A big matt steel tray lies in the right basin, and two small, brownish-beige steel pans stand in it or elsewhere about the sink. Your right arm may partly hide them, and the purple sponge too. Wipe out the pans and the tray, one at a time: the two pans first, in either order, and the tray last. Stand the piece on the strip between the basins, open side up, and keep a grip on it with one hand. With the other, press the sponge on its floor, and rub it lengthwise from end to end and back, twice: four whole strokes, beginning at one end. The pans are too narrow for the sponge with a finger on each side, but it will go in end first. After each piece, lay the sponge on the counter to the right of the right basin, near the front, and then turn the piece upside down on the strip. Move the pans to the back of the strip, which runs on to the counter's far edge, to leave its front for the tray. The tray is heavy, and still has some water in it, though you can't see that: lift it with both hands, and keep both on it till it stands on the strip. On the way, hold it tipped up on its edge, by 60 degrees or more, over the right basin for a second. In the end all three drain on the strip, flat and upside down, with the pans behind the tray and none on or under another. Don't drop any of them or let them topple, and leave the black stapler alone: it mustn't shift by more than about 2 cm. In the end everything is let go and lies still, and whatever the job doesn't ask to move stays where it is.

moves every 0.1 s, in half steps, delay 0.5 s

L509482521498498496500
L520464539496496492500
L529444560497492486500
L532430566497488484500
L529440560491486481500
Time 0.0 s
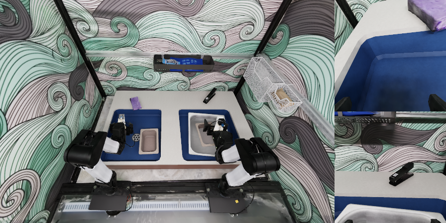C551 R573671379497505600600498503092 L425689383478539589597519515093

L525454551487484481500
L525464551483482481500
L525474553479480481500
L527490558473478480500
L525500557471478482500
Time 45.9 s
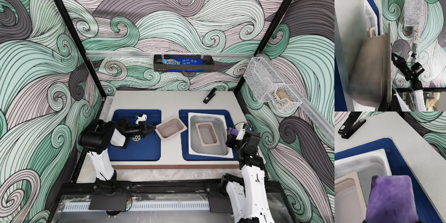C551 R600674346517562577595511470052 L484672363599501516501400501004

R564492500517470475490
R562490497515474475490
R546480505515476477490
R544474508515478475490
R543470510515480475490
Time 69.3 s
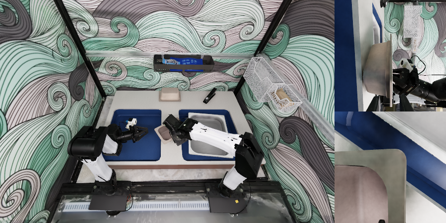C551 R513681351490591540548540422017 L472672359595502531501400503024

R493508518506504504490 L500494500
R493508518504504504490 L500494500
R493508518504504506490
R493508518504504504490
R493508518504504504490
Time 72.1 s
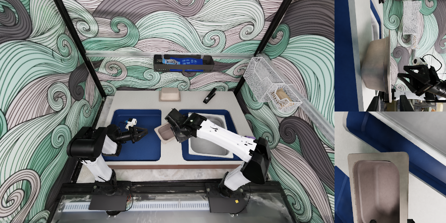C551 R516663348486588545546546424037 L471671357596501529501400501024

R583490521536474474500
R583490521536474474500
R581492521534476472540
R581492521534476470540
R579490520532476470537
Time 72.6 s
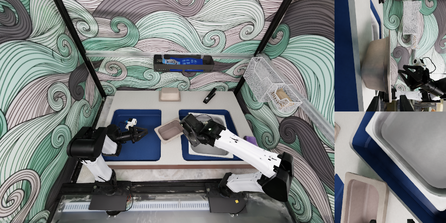C551 R534664346491583555560549437037 L471671357596501529501400501024

R579492518532476470516
R575490516530476470508
R569492514526474469500
R565492514524474469500
R563494514522474469500
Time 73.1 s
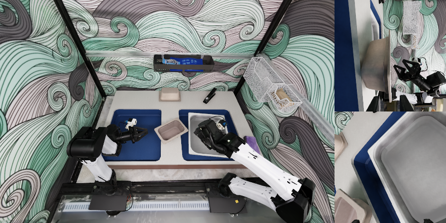C551 R553665348496573568573549452083 L471671357596501529501400501024

R561496511522472469500
R560494509522472469500
R558492509520470469500
R556492509518468469500
R554490507518468469500
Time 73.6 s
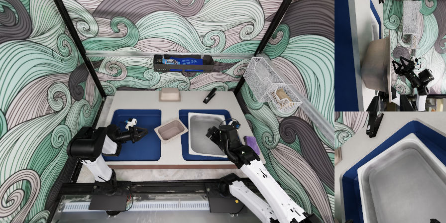C551 R573666348504564577582542461091 L471671357596501529501400501024

R552490507518468467500
R550490505518466467500
R552490505518466467500
R554492501518468469500
R552496501516468469500
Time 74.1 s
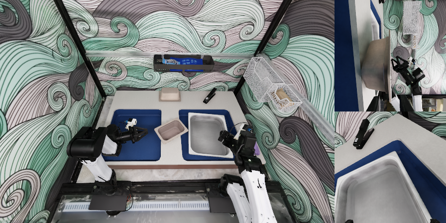C551 R592669347512558581589530465091 L471671357596501529501400501024

R552494497516466469500
R554494495516466469500
R530488502514470473500
R524484503516472473500
R522480503516472473500
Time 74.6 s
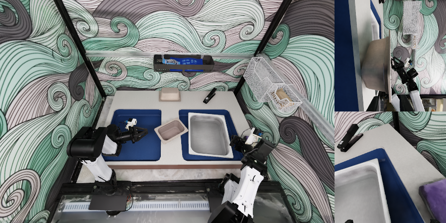C551 R609672343516553583593519470091 L471671357596501529501400501024

R534482496513478477500
R524486501511482483500
R518476505511482481500
R518468505513482479500
R522472503513484483500
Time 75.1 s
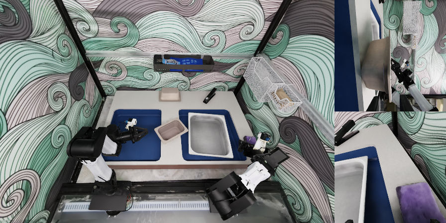C551 R619675340514549586597510478091 L471671357596501529501400501024

R520476503511486485500
R516476505511486487500
R516474505511488487500
R518476503509488488500
R516478503509488488500
